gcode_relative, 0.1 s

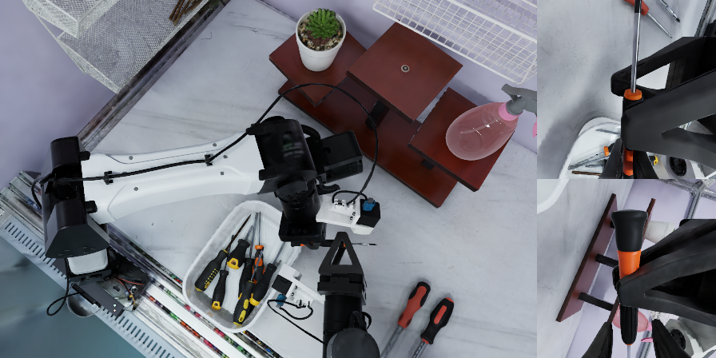R 284 -68 176, 87 47 -18, -1 36 93, 35. L 262 -23 161, -21 -47 -86, -84 -36 41, 10. Camera 148 -5 759, 26 17 -95, 57 -82 0

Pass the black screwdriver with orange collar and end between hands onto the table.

T1 G91 G1 X0.0 Y-0.2 Z-1.5 A-0.4 B0.3 C-0.2 S34.1
T2 G91 G1 X0.0 Y0.0 Z0.0 A0.0 B0.0 C0.0 S0.0
